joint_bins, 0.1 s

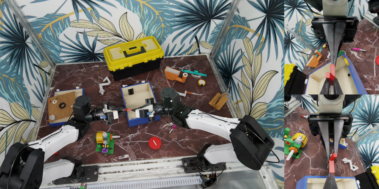R joints 39 74 35 19 -38 -51, 225 10 200, 19 94 -27, 81 1 59, 0. L joints -22 70 25 30 56 50, 229 58 196, 17 -98 -14, -81 -5 -58, 9. Camera -139 -7 882, 55 -3 -84, -8 -100 -1

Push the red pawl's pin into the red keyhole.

128 128 128 128 129 128 0 128 128 128 127 128 128 0
